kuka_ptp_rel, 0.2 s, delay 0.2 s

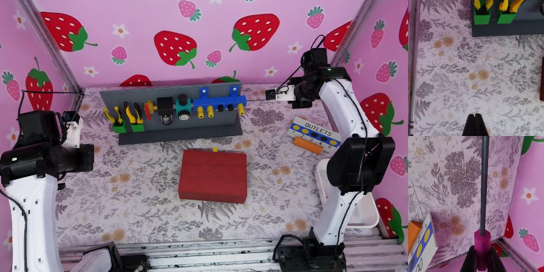R joints 0 114 111 -58 -2 -93, 498 -305 199, 50 4 -86, 86 3 50, 13. L joints 14 64 77 -72 7 12, 252 345 263, 49 0 -87, 0 -100 0, 0. Camera -90 42 874, 55 -4 -84, -5 -100 1

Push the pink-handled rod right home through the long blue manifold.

R: PTP_REL {A1 0.89, A2 -0.09, A3 -0.33, A4 0.26, A5 0.53, A6 0.73}
R: GRIP(7.8)
